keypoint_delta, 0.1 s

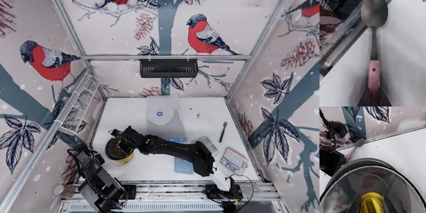R -238 726 326, -78 56 28, 34 0 94, 27. L -421 882 267, -33 85 40, 77 -1 64, 15. Camera 897, 0 77 64, 100 0 0

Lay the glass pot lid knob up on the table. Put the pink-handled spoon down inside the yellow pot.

R566457534504470563491470510 L503501498493504484516504503
